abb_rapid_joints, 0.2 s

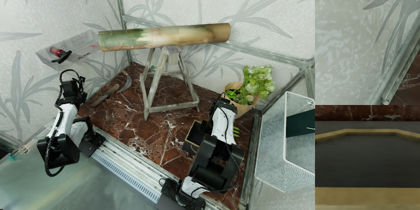R joints 2 91 71 -69 1 2, 279 -294 125, 2 0 -100, 0 -100 0, 4. L joints 45 28 21 -25 -15 31, 144 497 150, 42 73 -53, 50 -68 -54, 22. Camera -117 -236 782, 54 32 -78, 51 -86 0
T_ROB_R: MoveAbsJ [2.3,90.8,71.4,-69.0,0.9,1.7], vmax, fine, tool0;
T_ROB_R: g_MoveTo 3.9;
T_ROB_L: MoveAbsJ [45.2,28.2,20.5,-25.0,-14.8,30.8], vmax, fine, tool0;
T_ROB_L: g_MoveTo 22.2;

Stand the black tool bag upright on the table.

T_ROB_R: MoveAbsJ [2.3,92.0,70.3,-68.5,0.7,1.6], vmax, fine, tool0;
T_ROB_R: g_MoveTo 0.0;
T_ROB_L: g_MoveTo 22.1;
